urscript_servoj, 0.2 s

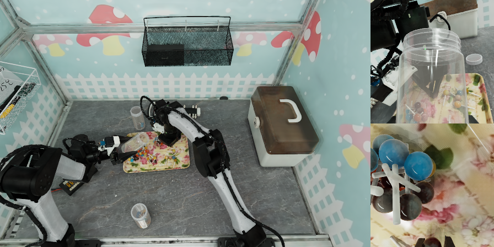R joints 33 147 133 -73 0 -19, 430 -32 30, 6 3 -100, 77 -63 2, 13. L joints -6 107 33 68 66 21, 348 118 140, 32 -95 -5, -92 -30 -27, 55. Camera -123 -80 864, 63 -2 -78, -2 -100 1
servoj([0.5763, 2.5621, 2.3283, -1.2684, -0.0028, -0.3343]) # right
rq_move(219) # right
servoj([-0.1009, 1.8698, 0.5718, 1.1889, 1.1510, 0.3695]) # left
rq_move(104) # left

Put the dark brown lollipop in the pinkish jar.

servoj([0.5953, 2.3980, 2.2718, -1.2753, -0.0392, -0.4497]) # right
rq_move(238) # right
rq_move(215) # left
